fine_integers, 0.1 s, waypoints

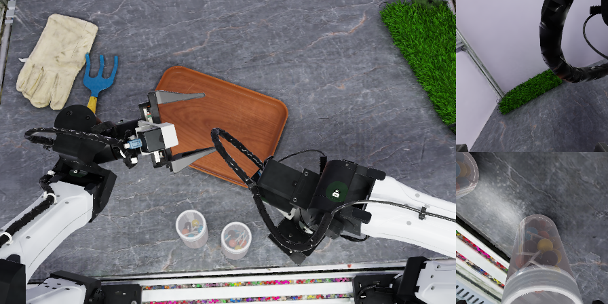R 112 -92 126, 1 2 -100, 71 -70 -1, 82. L 264 71 254, 18 -98 4, -85 -18 -49, 83. Camera -17 46 864, 35 -2 -94, -4 -100 1
11167,-9201,12593,-28857,-12033,-324,8220,26356,7080,25357,10604,-14927,17293,8259

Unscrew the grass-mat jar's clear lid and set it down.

11143,-9800,11593,-29100,-12147,148,4198,26373,7047,25419,10653,-14876,17347,8228
